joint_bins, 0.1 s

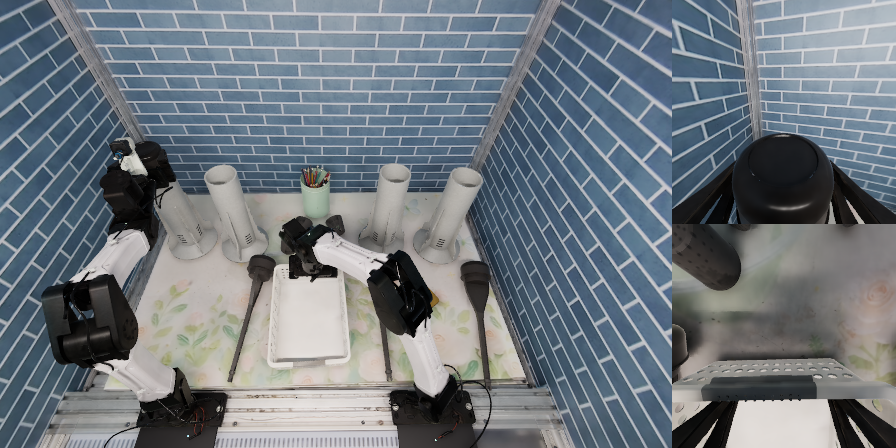R joints 45 122 99 -55 10 40, 352 -5 69, 27 2 -96, 4 -100 -1, 87. L joints 14 97 73 31 1 0, 525 431 369, 97 22 12, 22 -97 0, 86. Camera -128 -57 881, 64 -2 -77, -1 -100 1

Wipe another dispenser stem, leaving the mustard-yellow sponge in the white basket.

128 128 128 128 128 128 242 129 129 125 131 129 129 126
